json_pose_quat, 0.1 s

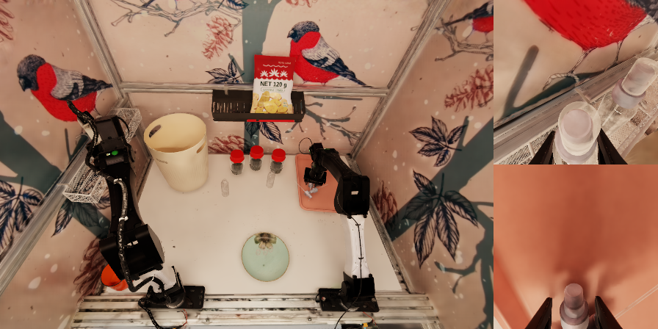R 509 -267 21, 11 -3 -99, -26 -96 0, 39. L 377 562 396, 55 75 -37, 81 -59 1, 36. Camera -153 78 916, 66 -1 -75, 1 -100 3
{"right": {"position": [0.509, -0.267, 0.021], "rotation": [0.006, 0.989, -0.134, 0.056], "gripper": 0.039}, "left": {"position": [0.377, 0.562, 0.396], "rotation": [0.253, -0.737, -0.378, -0.501], "gripper": 0.036}}

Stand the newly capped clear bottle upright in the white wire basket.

{"right": {"position": [0.509, -0.268, 0.021], "gripper": 0.040}, "left": {"position": [0.375, 0.565, 0.393], "rotation": [0.260, -0.737, -0.381, -0.494], "gripper": 0.014}}
